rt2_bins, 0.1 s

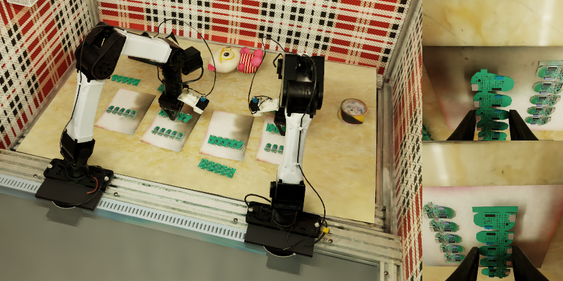R 329 -256 38, -2 -1 -100, 100 2 -2, 36. L 307 104 37, 0 1 -100, -99 10 0, 36. Camera -705 -290 1068, 66 18 -73, 26 -97 0

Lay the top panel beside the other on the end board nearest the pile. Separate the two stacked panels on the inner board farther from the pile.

0 130 128 127 128 128 128 181 130 128 127 128 128 128 171
